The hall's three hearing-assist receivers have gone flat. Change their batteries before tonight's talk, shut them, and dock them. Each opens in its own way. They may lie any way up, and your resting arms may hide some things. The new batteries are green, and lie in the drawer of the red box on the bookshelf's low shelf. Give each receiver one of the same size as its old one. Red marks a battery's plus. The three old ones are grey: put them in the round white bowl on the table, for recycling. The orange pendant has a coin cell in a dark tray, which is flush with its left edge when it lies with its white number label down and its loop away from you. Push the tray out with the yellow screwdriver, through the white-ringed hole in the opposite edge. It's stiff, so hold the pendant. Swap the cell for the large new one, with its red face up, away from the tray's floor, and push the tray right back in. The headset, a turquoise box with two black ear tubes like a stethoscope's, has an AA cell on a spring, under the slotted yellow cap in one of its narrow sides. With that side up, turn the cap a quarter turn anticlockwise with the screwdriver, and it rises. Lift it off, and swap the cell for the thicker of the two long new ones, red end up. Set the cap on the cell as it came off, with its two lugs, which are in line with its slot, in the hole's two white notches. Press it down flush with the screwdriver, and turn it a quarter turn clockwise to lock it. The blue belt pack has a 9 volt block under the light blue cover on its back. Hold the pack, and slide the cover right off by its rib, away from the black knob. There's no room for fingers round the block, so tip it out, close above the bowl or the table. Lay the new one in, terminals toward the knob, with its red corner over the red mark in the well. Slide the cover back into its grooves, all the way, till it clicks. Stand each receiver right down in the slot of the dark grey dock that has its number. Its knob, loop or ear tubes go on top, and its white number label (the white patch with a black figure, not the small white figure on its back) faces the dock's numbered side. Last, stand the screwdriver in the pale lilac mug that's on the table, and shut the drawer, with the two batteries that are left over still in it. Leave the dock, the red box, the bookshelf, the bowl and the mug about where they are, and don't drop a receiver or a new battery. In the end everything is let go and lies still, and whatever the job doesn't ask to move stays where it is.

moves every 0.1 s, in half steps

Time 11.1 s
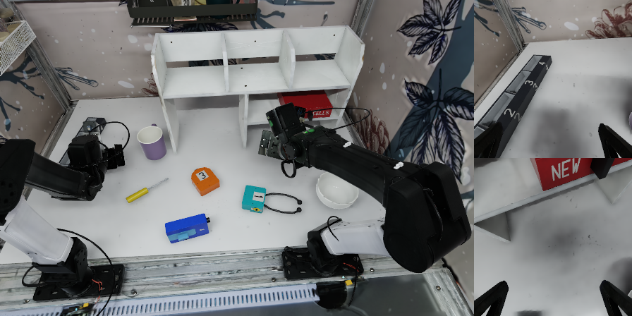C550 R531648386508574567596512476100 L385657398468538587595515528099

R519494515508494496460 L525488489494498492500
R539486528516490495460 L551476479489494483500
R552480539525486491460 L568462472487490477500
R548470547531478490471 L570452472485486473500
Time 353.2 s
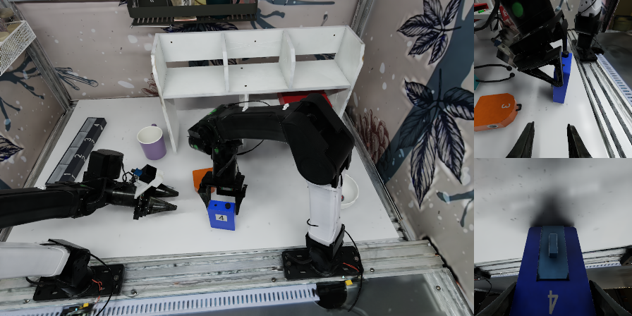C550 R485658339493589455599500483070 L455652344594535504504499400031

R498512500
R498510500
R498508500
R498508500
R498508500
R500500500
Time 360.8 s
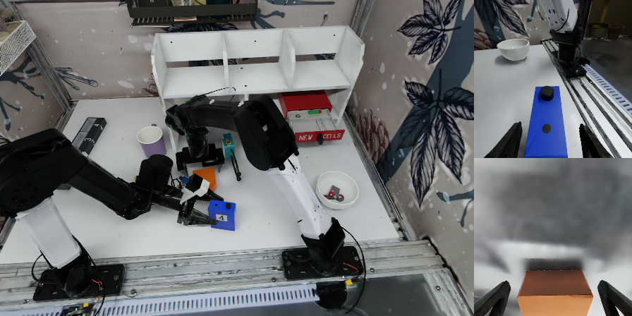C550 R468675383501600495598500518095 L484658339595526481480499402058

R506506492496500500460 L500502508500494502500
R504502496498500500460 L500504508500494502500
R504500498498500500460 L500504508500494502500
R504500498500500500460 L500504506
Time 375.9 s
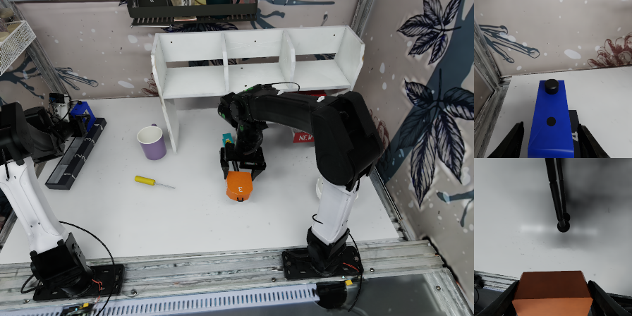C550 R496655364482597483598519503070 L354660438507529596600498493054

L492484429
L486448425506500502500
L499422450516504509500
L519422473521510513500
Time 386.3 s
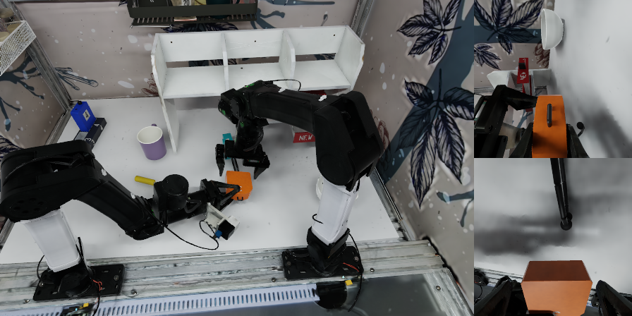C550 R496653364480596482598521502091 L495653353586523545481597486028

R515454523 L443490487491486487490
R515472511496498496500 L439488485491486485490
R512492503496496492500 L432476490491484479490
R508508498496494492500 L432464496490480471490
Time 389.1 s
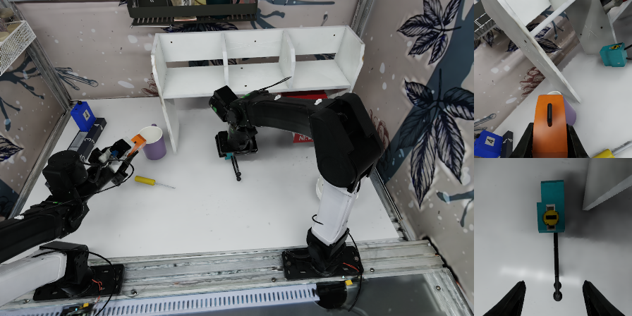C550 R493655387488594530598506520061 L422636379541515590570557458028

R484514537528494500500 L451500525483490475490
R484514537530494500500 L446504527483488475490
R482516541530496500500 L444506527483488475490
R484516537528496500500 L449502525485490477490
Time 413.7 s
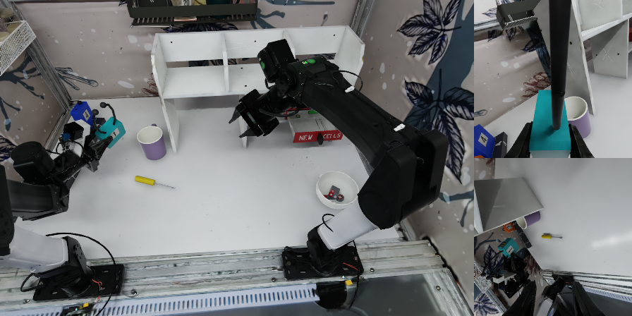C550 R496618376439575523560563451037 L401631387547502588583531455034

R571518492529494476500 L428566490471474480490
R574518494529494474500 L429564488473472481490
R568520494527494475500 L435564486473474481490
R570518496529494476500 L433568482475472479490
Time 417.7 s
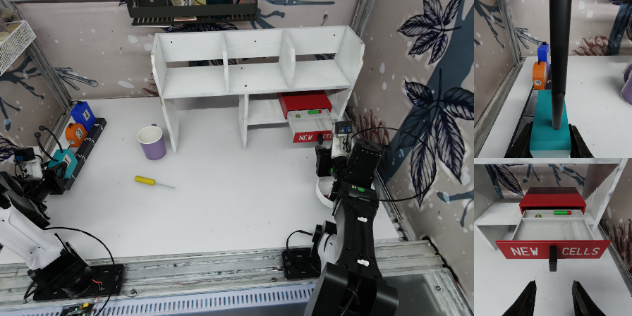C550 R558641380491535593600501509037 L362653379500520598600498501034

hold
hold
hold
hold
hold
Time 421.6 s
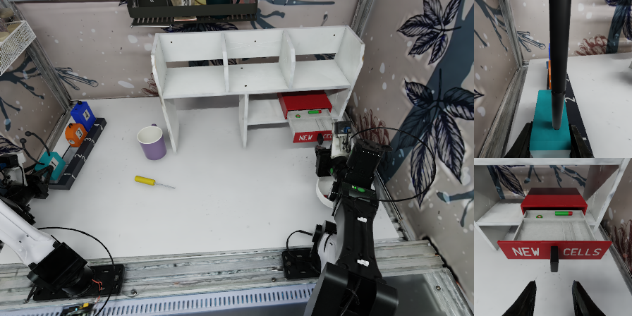C550 R558641380490535593599501510037 L348658381508514599600502492034

L508532494491500487490
L508532494491498487490
L506532492491498487490
L506532492491498487490
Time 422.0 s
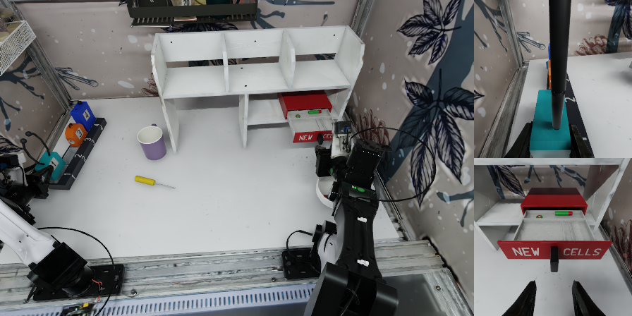C550 R558641380490535593599501510037 L348658381508513599600503491034

L506532492489498487490
L508532494489498485490
L506530494489498485490
L506522492489496487490
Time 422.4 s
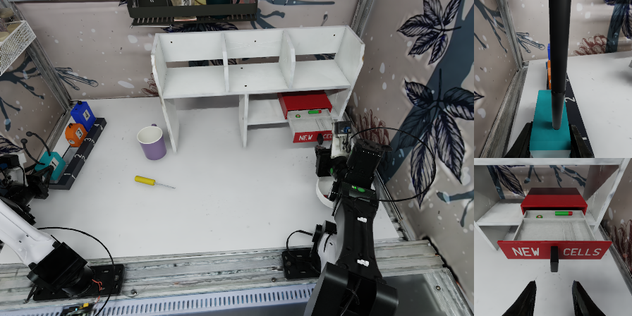C550 R558641380490535593599501510037 L348658381508513599600504491034

L506512492491496489490
L508500492490494491490
L511492491492494494490
L511496491492494494490
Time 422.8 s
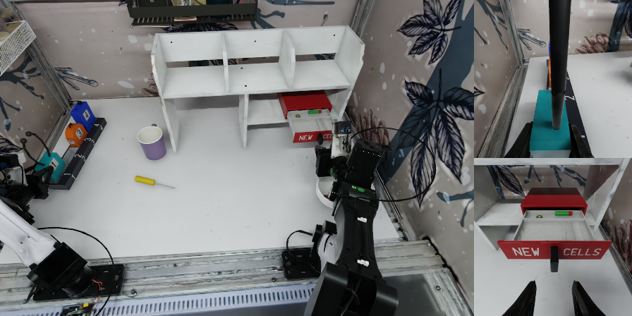C550 R558641380490535593599501510037 L349658380507516598600501493034

L508498494
L506500498
L506502498
L506504498
L506506498
L506508498
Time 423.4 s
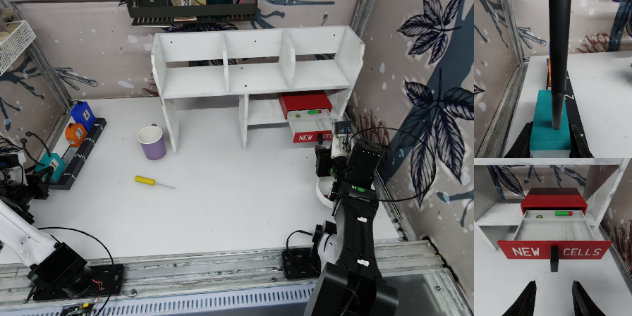C550 R558641380490535593599501510037 L349659380506517598600501494034

L506510498
L504514498
L504516498
L504518498
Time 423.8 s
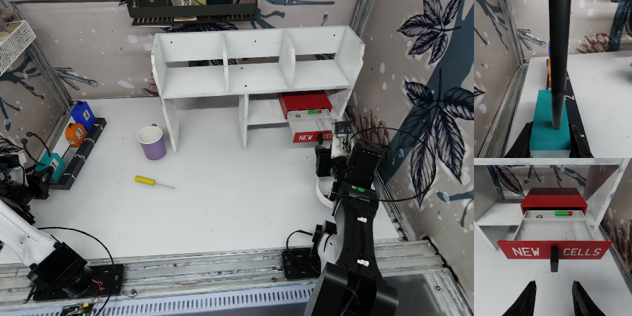C550 R558641380490535593599501510037 L349659380507516599600503493034

L504522498496498494490
L504524498496498494490
L504526496494498492490
L504526496493498490490
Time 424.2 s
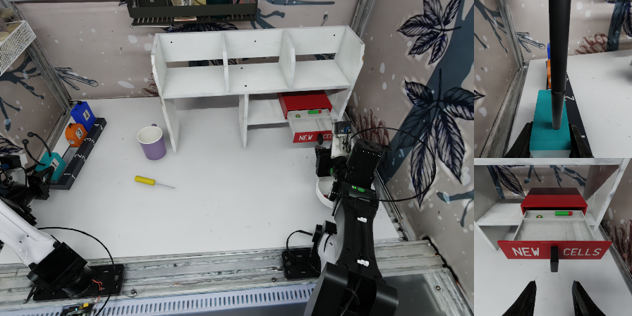C550 R558641380490535593599501510037 L349658380507514599600505492034

L504526496491496487490
L504526496491496487490
L504526496491496487490
L504526496491496487490
L504526496491496487490
L504526496493496490490
L504524496493496490490
L506518494493498490490
L508508494491496489490
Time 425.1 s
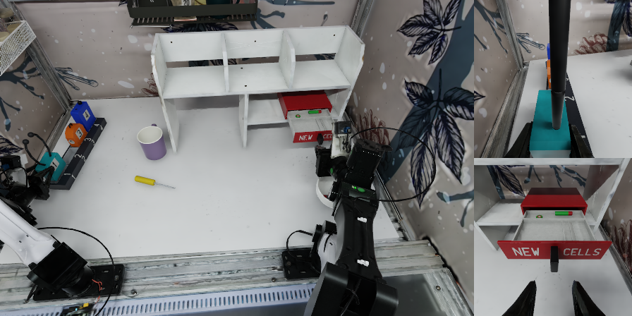C550 R558641380490535593599501510037 L349659380507513599599506492034

L510502493492498492490
L514494493492498492490
L512496493494498492490
L512498493494498494490
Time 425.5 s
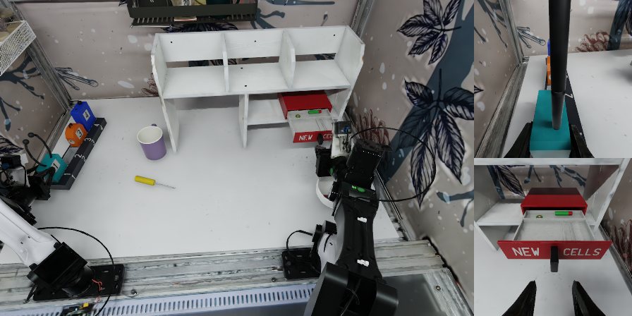C550 R558641380490535593599501510037 L350660380506518598600501494034

L508496496
L508490498
L508492498
L508494498
L508496498
L508500498
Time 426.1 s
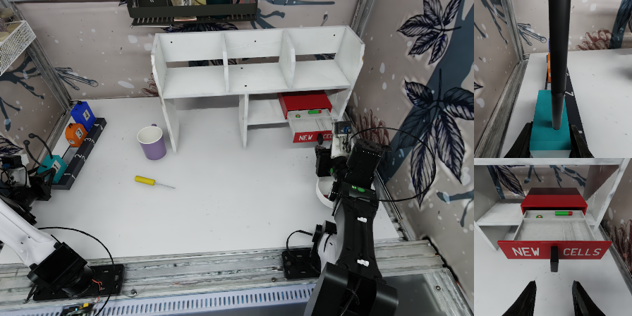C550 R558641380490535593599501510037 L349660379505519598600501495034

L506502498
L506504498504502500490
L504502498
L502502496
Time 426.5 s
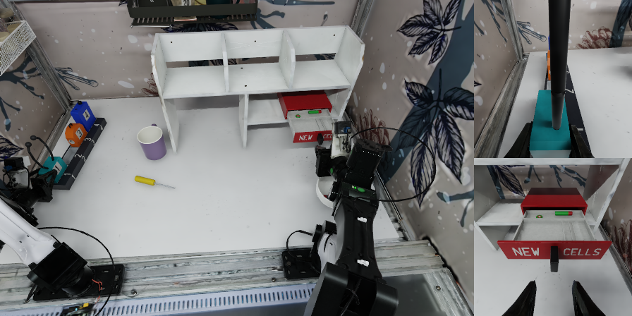C550 R558641380490535593599501510037 L349663379505519598600501495034

L502496496
L504492498
L504490498
L504490498
L506490498
L504490498
L504490498
L504490498
L506490498
L506494498
L504500498
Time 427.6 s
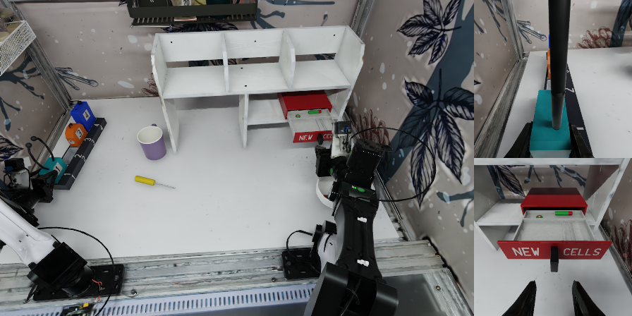C550 R558641380490535593599501510037 L349663379505519598600500495034

L504504498
L506506498502502500490
L506508500
L504510500
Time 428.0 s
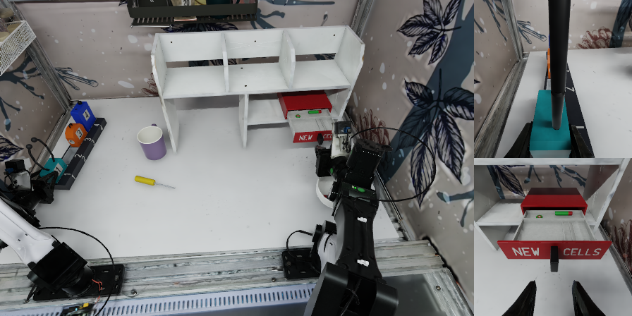C550 R558641380490535593599501510037 L349664379505517598600500495034

L504508500
L504508500
L504508500498502498533
L504508500498502498533
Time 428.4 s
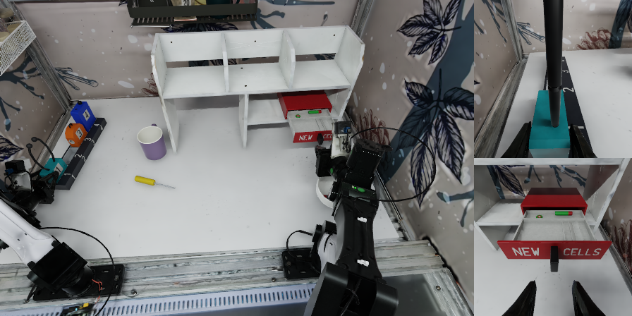C550 R558641380490535593599501510037 L350664379506517598600500494051

L504508500498502498528
hold
hold
hold
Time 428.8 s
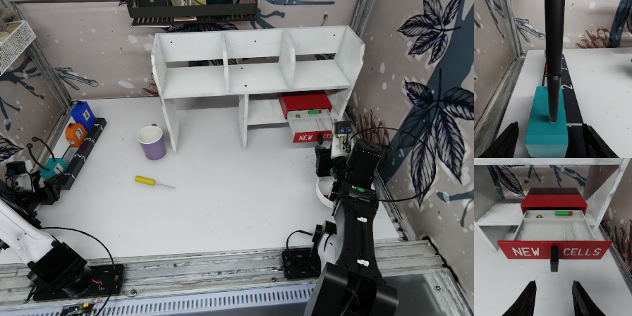C550 R558641380490535593599501510037 L350666379507518598600498494065

hold
L499490484502494506500
L500486468502486508500
L501478454501480510500
L491464453503476518500
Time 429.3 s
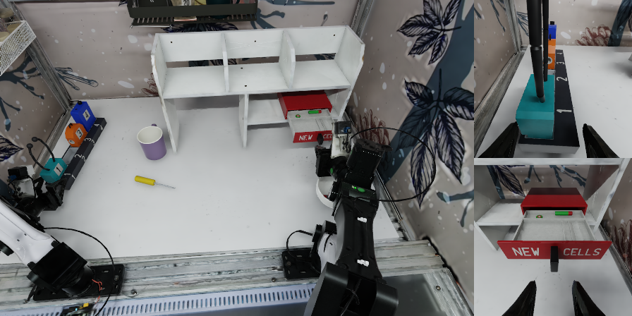C550 R558641380490535593599501510037 L353667375504520598600494497065

L486460471503480518500
L491468489501486514500
L502474498492484504500
L516480499482480493500
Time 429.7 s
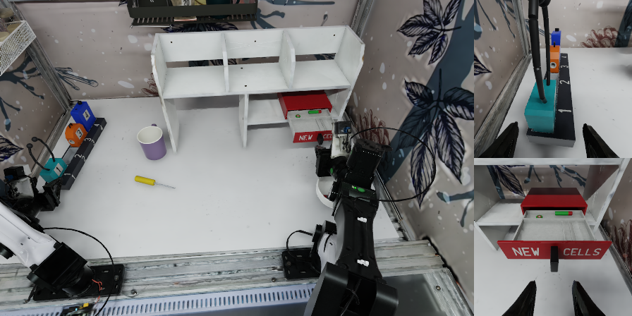C550 R558641380490535593599501510037 L354661371496520598600500504065

L520484497479480489500
L514498495479480485500
L509520490475478479500
L511526489475480477500
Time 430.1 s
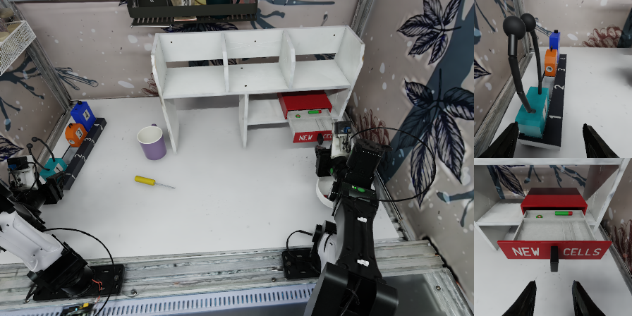C550 R558641380490535593599501510037 L357657372492526596600499508065

L519516489473478477479
L525506489469474476479
L529502490467472474489
L527506489463468472500
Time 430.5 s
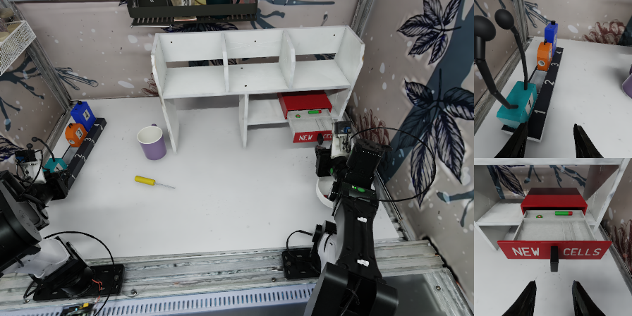C550 R558641380490535593599501510037 L365655372490538592598491515045

L521512489460464468500
L523514489458462468500
L523514487456460470500
L525512487456458470500
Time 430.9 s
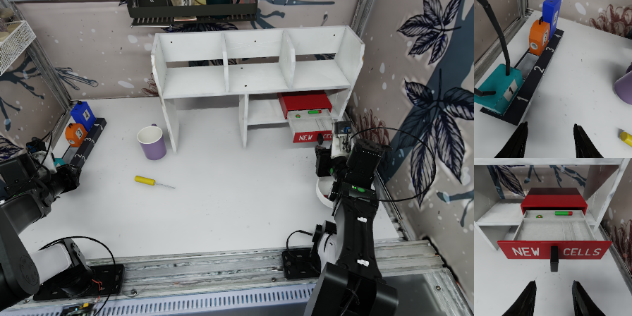C550 R558641380490535593599501510037 L373656373489557582594480527045

L525508489455456472500
L525504489457454474500
L525504489455454474500
L527504487455454474500
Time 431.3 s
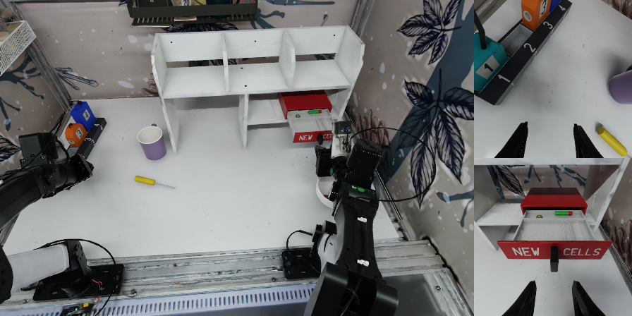C550 R558641380490535593599501510037 L381657374490573568588474541045

L529502490457454476500
L531500490459456476500
L533502490459456478500
L535502490459456478500
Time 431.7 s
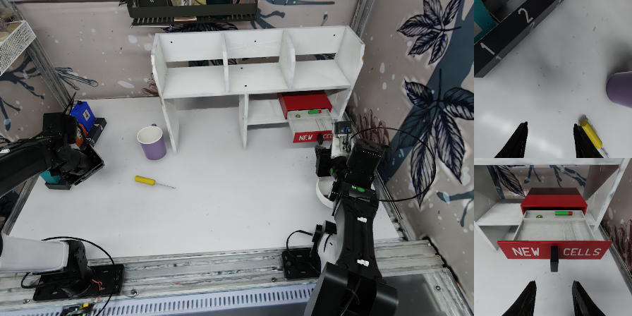C550 R558641380490535593599501510037 L390658375493588546574474561045

L541504490459458478500
L543506490459460478500
L547512491459462478500
L552514493459462476500
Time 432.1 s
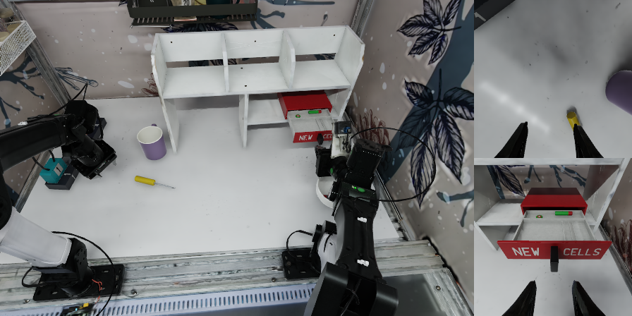C550 R558641380490535593599501510037 L398660377499596526561479577045

L558518493459464474500
L562516495459464474500
L542508492471472482500
L539506490473474482500
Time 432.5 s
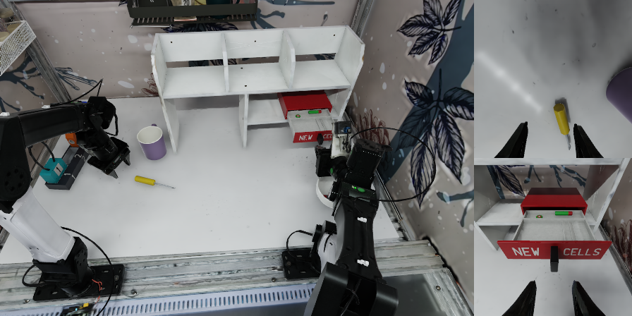C550 R558641380490535593599501510037 L407664378509599511547486587045

L537504488473476484500
L538504494473478484500
L528502494478484491500
L523500491480486491500
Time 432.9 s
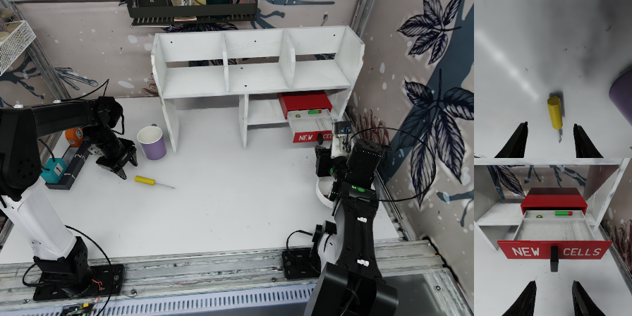C550 R558641380490535593599501510037 L412666379517599502539491592045

L519498491482488493500
L518500493482488493500
L519500491484490495500
L519500491484490495500
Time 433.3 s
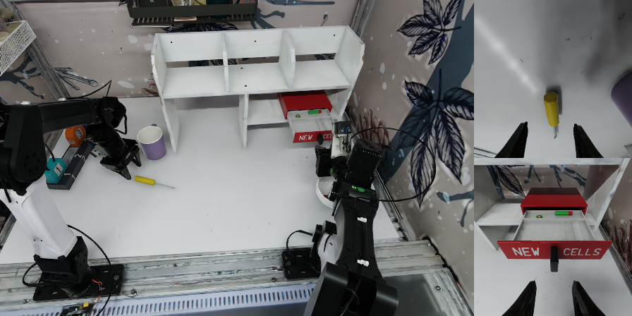C550 R558641380490535593599501510037 L415667380521598498535494594045

L519500491484490495500
L516500493484490495500
L511498491486492497500
L505496490488496499500
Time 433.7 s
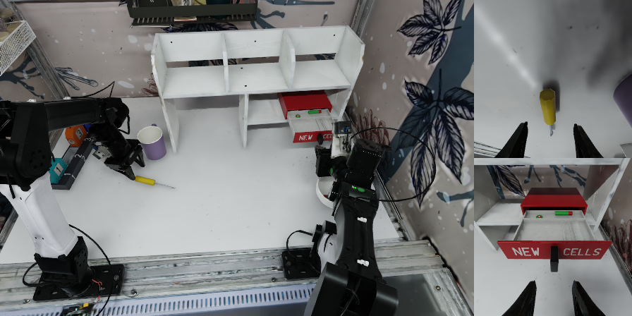C550 R558641380490535593599501510037 L418668380525597495531497595045

L503494488490498501500
L501494490492498504500
L499494488492498504500
L499494490492498504500
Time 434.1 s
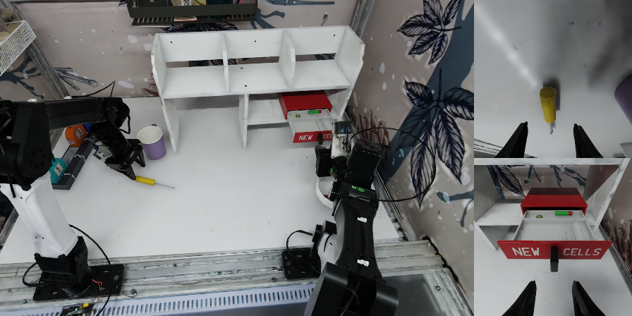C550 R558641380490535593599501510037 L418667380526596493531498595045

L497496490494498504500
L496498492
L496500494
L496500498
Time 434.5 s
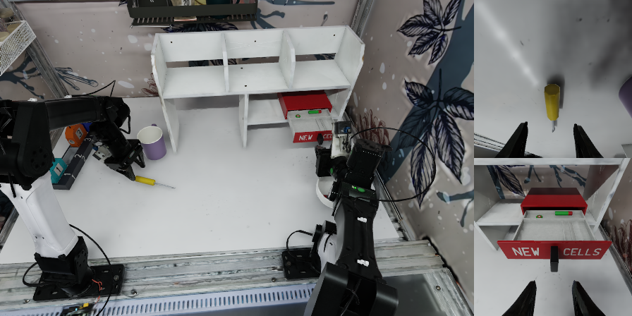C550 R558641380490535593599501510037 L418667379526596491530501595045

hold
hold
hold
R499502518498500500500 L512516501502498500500
R498504538496502500500 L524530499502494500500
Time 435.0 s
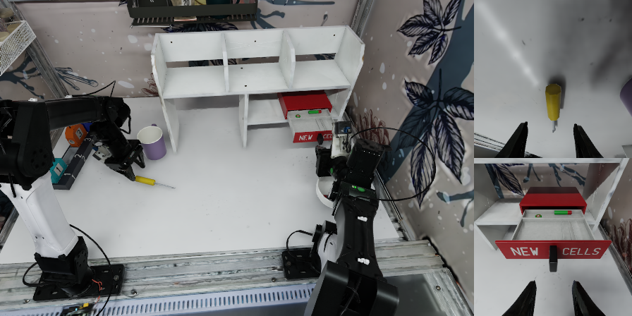C550 R558643381490537592600502510037 L419667378525596491530501595045

R499502548 L526542497
R499486550 L520552495
R505462552514504497500 L512554499
R503450556518502497500 L510552501
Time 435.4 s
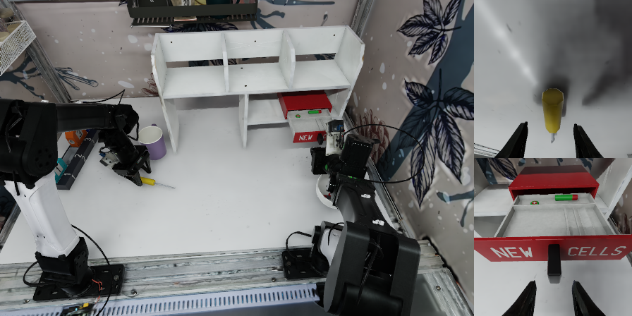C550 R557649386490544589599504509037 L422672377525596490528502596045

R501450562516502497500 L506536502
R498456566514502497500 L504522502
R498460572514502497500 L502512504502498500460
R498462574514502499500 L500510500502500500460
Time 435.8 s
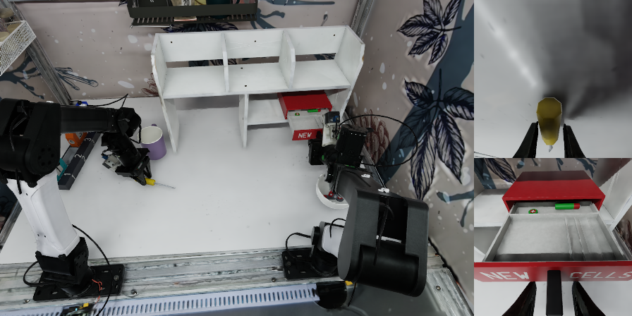C550 R556649394490545589599504510037 L423676378525596491527501596021

R498460580516502499500 L500510498500500500477
R497454584518502499500 L500510498500500500483
R495450584520502499500 L500510498500500500483
R495450584520502499500 L500510498500500500483
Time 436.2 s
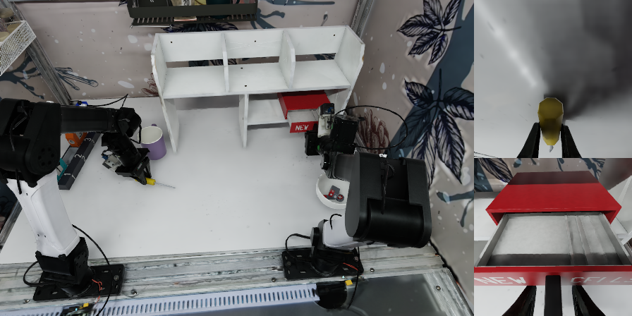C550 R556650404490545589599504510037 L423676378525596491527501596018

R496450576518502499500 L500488498
R496450574518502499500 L500464498502502500490
R497452564518502499500 L498448502512508509490
R495452558518500499500 L498430506519514515490
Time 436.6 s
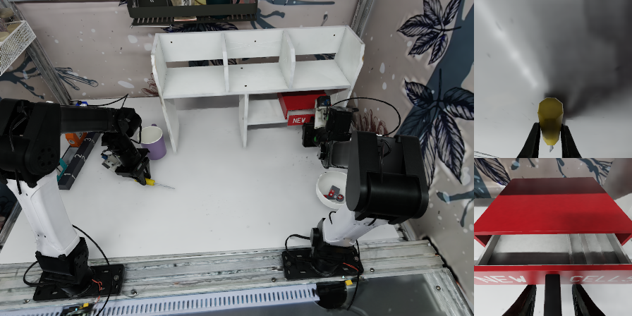C550 R555650412490545589600503509037 L423675377523597491529502596018

R495454552518500499500 L497416516531522522490
R495454550518500501500 L495412522537526524490
R496454542518500501500 L489416523541526526490
R496454534518500501500 L485420523541528528490
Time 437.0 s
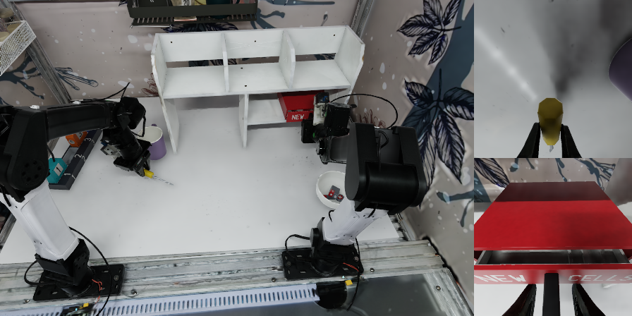C550 R555649415490545589600503510037 L424666379513599503539492592018

R496456528518500501500 L485420523540528530490
R497456526516500501500 L485422523540528532490
R495458526516500501500 L485424525540528532490
R495458524516500501500 L482422527542528532490
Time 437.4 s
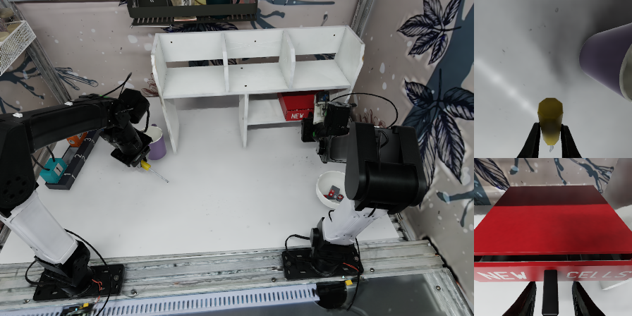C550 R555647417491542590600503509037 L423656381499598520554483582018

R495462522514500501500 L482422529544528532490
R497480512508500500500 L482420527544528532490
R498490508 L482422527544528532490
R498490508 L482422529544528532490
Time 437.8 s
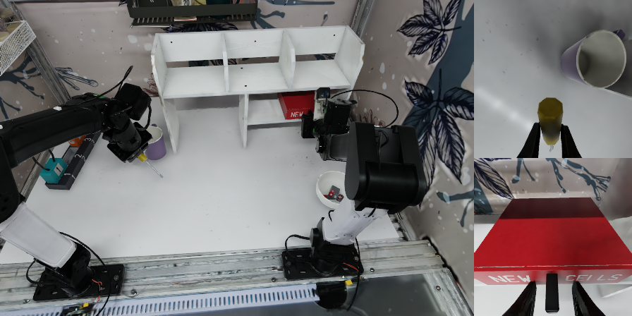C550 R555645418491540591600503509037 L422648383490592538568478570018

R498490508 L484422529546528533490
R498488508 L486418531546528533490
R498490508 L486416531548528533490
R498490508 L488412535548528533490
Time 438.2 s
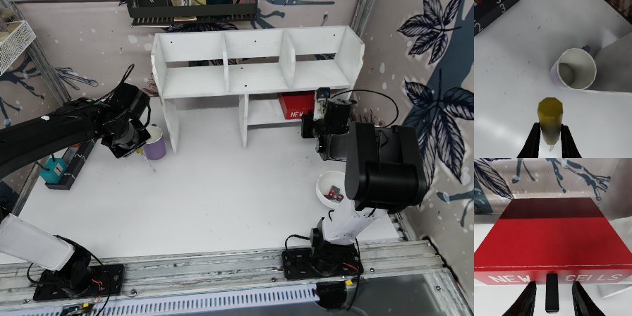C550 R555645418491540591600503509037 L421640385485582555580478555018

R498490508 L488416539550528533490
R498488508 L492418546550528531490
R498490506 L493424556550526531490
R498490506 L495424564552526531490
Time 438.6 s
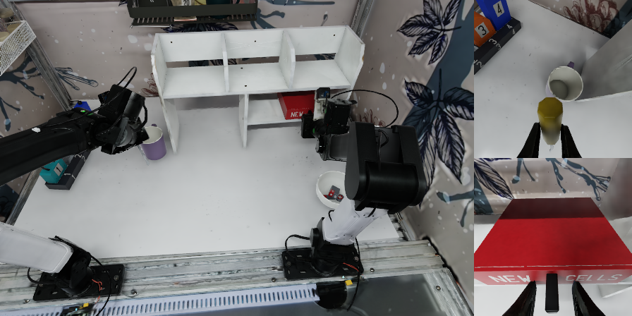C550 R555645418491540591600503509037 L420635389483569570590483539018

R498490506 L498428574552528531490
R498490506 L500430580554528529490
R498490506 L499428584555526527490
R498490506 L500428580553522523490
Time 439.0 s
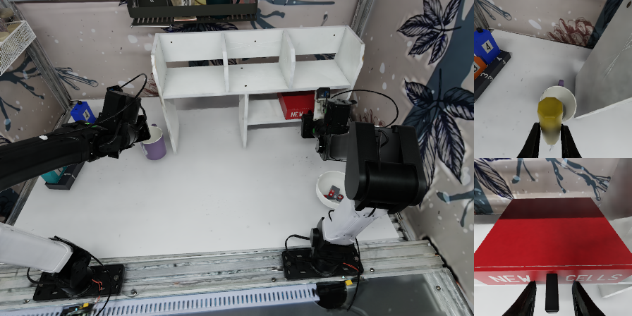C550 R555645418491540591600503509037 L420633398485554583597491523018

R498490506 L504434572547520519490
R498490506 L505440552537514512490
R498490506 L505444546534514510490
R498490506 L506446540530512508490
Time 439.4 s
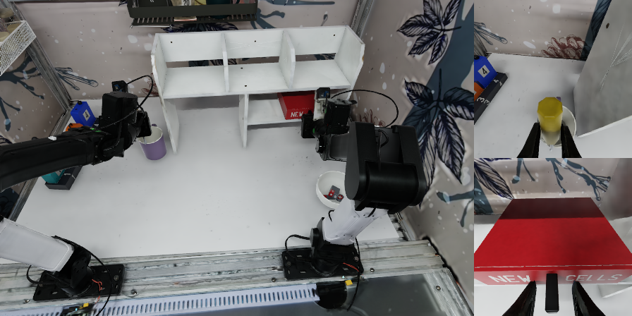C550 R555645418491540591600503509037 L421631404487543589599497515018

R498490506 L504452538528512508490
R498490506 L502458534526512505490
R498490506 L502458532526512505490
R498490506 L502456532526510505490
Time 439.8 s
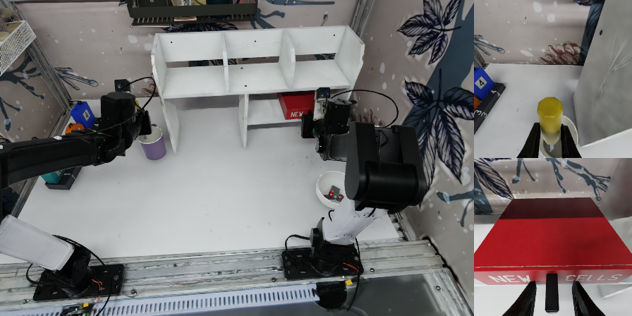C550 R555645418491540591600503509037 L421630408490539592599500511018

R498490506 L504456532526510505490
R498490506 L503456524522508501490
R498490506 L501458518520506499490
R498490506 L499458514518504499490
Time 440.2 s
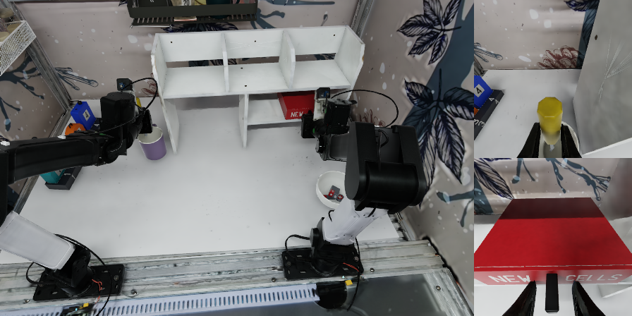C550 R555645418491540591600503509037 L421630410491534594600502508018

R498490506 L499460512516504499490
R498490506 L497462510514502499490
R498490506 L497466510514502499490
R498490506 L498468508512502497490
